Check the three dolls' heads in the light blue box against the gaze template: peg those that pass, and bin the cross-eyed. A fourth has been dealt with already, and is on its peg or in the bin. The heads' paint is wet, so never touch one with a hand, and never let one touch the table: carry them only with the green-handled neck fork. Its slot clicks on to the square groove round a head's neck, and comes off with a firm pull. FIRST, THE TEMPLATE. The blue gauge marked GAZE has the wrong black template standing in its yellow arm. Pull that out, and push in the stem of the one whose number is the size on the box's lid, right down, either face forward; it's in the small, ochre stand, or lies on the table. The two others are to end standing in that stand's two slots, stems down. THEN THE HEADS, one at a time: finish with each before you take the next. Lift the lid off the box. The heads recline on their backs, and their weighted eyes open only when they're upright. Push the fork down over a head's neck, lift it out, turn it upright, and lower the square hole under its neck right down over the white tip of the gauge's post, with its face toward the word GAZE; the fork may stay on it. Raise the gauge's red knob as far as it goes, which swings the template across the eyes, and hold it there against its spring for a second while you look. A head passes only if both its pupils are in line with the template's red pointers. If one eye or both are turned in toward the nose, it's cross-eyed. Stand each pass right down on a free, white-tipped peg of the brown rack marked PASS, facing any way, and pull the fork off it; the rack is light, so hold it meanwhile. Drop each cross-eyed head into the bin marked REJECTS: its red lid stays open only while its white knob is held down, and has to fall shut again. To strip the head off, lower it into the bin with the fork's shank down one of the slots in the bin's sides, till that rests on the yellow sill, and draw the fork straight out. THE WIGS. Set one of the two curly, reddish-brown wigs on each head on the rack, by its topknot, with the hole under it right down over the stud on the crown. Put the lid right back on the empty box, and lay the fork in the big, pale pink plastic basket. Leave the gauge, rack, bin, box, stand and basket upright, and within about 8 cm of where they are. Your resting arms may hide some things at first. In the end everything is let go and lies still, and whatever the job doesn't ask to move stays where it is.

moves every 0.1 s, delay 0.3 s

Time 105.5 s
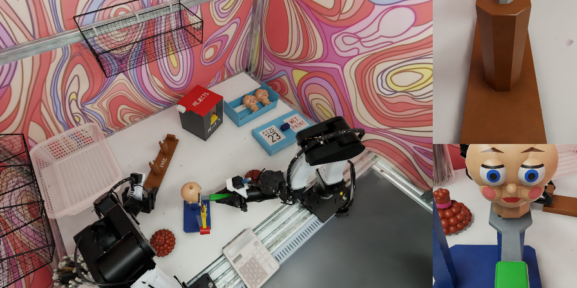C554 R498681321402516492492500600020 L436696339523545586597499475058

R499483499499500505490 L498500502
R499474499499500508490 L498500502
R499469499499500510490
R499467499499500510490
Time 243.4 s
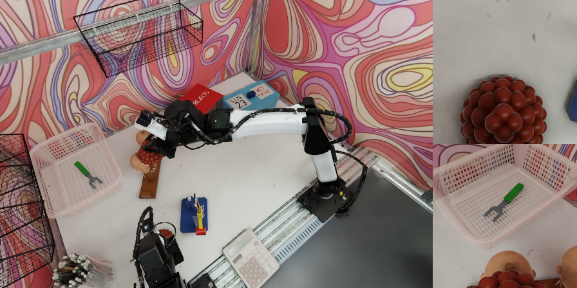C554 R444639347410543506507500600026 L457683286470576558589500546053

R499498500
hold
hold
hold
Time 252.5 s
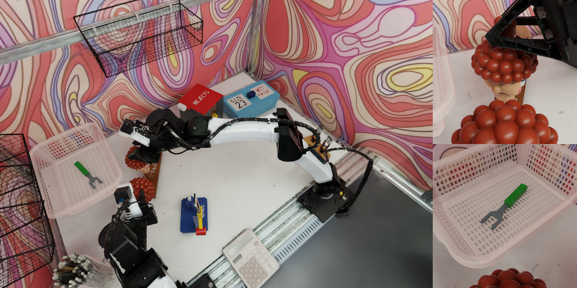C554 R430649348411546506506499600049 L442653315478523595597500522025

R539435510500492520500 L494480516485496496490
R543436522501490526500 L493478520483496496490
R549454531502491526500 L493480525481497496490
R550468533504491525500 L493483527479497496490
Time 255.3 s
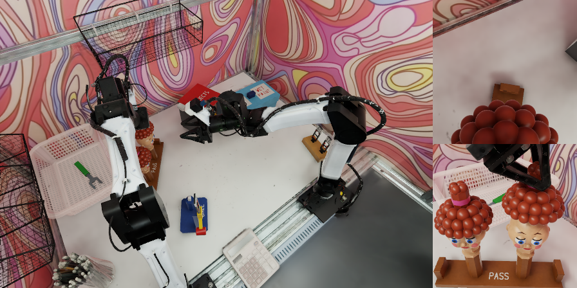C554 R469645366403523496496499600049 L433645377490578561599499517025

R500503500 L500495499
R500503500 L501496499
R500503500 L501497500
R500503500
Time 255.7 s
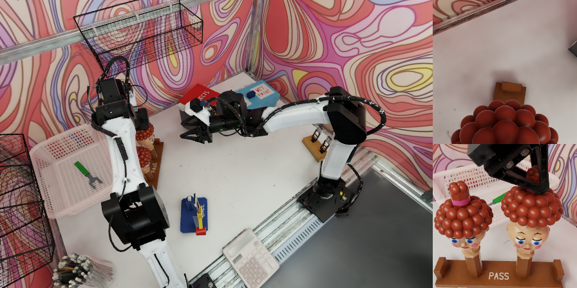C554 R469645366403523496496499600049 L433646376489579561598500518025

R500503500
R500503500
R500502500
R500502500 L500502500
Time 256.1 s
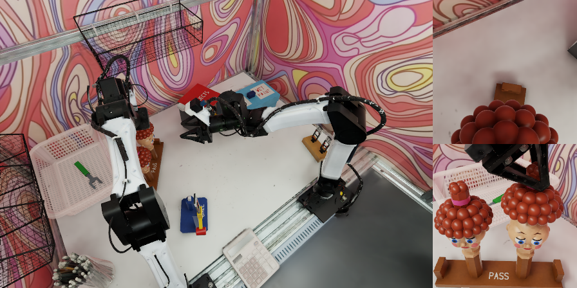C554 R469645366403523496496499600049 L433645376489578562599501517025

L500503500499500499490
L500506499498500499490
L500509499497500499490
L500512499496499499490
L500515499496499498490
L500518499495500498490
L500522499494500497490
L500521500494500498490
L500522500494499498490
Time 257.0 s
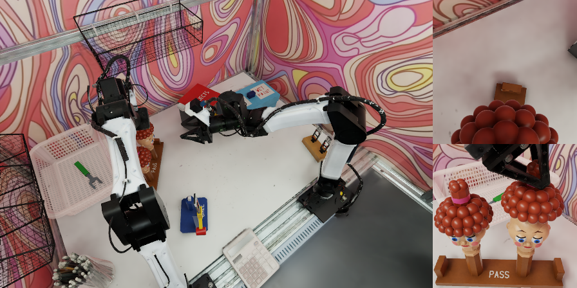C554 R470646366403524496496500600049 L433645376489578561599501517025

L500522500494499498490
L500522500494500497490
L500522500494500497490
L499522499494500497490
L499521499495499498490
L499515499496499498490
L499508499
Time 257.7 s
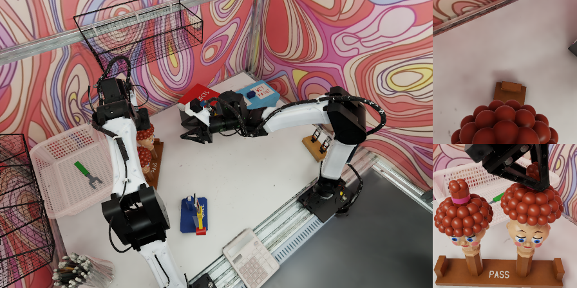C554 R470646366403524496496500600049 L433647376489579560599500517025

L499502500
hold
L500497500
L500497500
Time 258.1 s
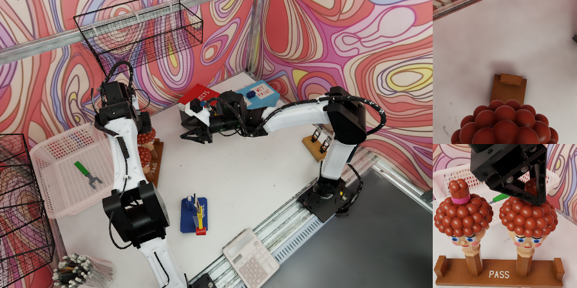C554 R470646366403524496496500600049 L433651376490582557599500517025

L500497500
L500497500
L500497500
L500498500
L500498501
L500498501
L500498501501500501524
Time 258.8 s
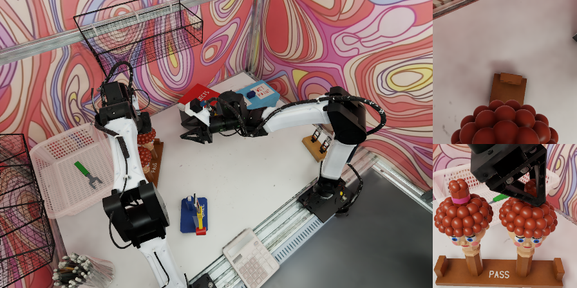C554 R470646366403524496496500600049 L433651376490582557598499518025

L499499500501500501524
L499499500500500500521
hold
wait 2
L501497499501501500500
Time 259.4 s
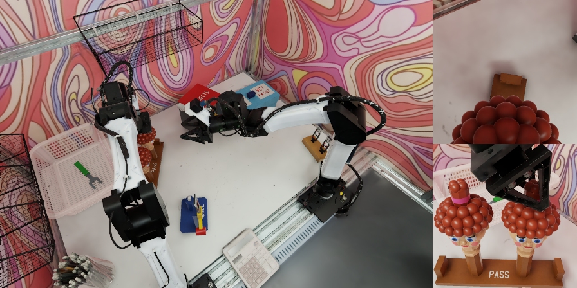C554 R470646366403524496496500600049 L433651376490582557598499518048

L501493497
L502483496505501501500
L502472495508501501500
L503458491513502503500
L503444488519502504500
L504442480521502504500
L504444475522501504500
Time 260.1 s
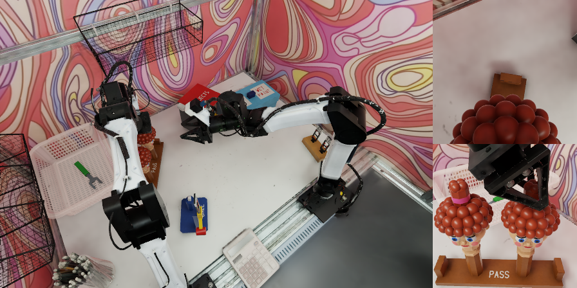C554 R470646366403524496496500600049 L433650375490581558598499518048

L503460477515501503500
L502476482509501501500
L501487492506501501500
L501497496
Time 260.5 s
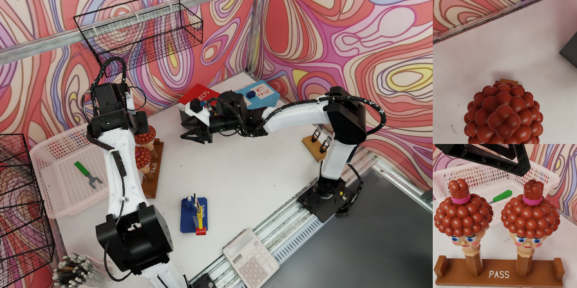C554 R470646366403524496496500600049 L435637367488571569598500518048

L501496498
L500491499504501500500
L501490499504501501500
L501491499503501500500
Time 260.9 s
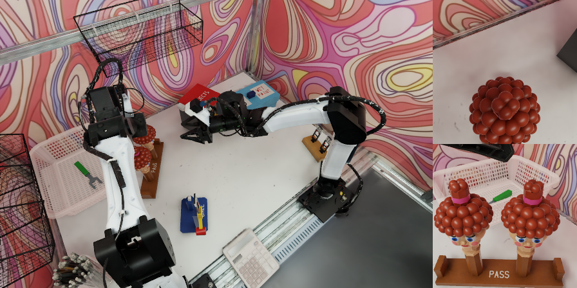C554 R470646366403524496496500600049 L435634364487569571598500518048

L501493498
L500495499
hold
hold
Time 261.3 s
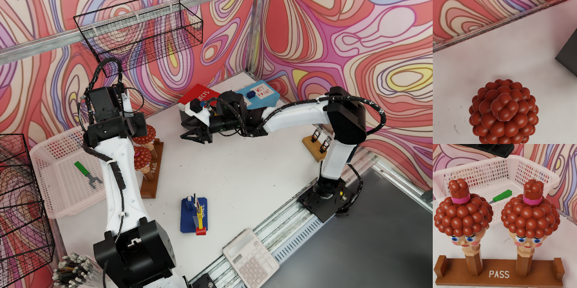C554 R470646366403524496496500600049 L435633364487567573598500517048

hold
hold
hold
hold
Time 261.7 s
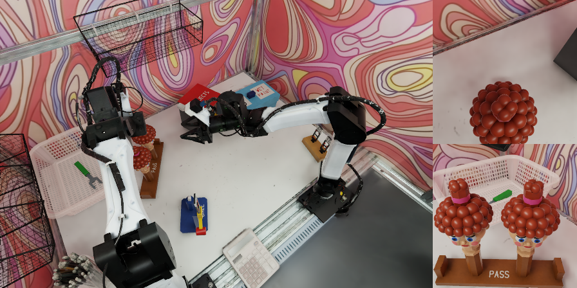C554 R470646366403524496496500600049 L435632364488567574599499517048

hold
hold
hold
hold
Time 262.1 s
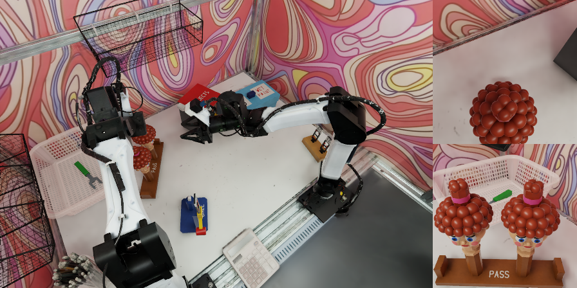C554 R470646366403524496496500600049 L435632364488567574599499517048

hold
hold
hold
hold
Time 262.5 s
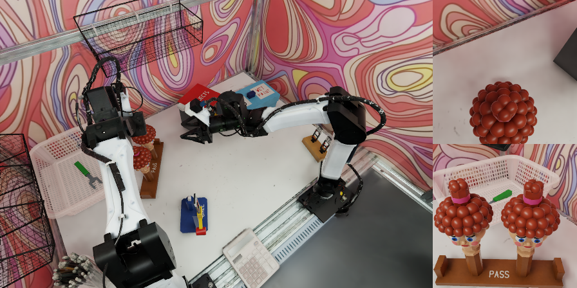C554 R470646366403524496496500600049 L435632364488567574599499517048

done
